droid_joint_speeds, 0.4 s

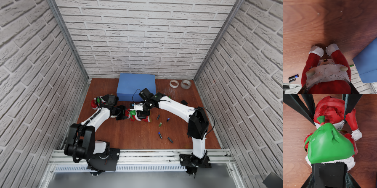R joints 50 116 98 -50 -14 -45, 277 90 124, 5 43 -90, 99 11 11, 46. L joints -6 75 41 -31 30 -107, 267 188 91, 30 -54 -79, 95 15 26, 48. Camera -135 83 886, 61 1 -79, 7 -100 4

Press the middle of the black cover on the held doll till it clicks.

[0.00, 0.04, -0.04, 0.07, -0.01, 0.00, 0.65, 0.00, 0.00, 0.00, 0.00, 0.00, 0.00, 0.60]
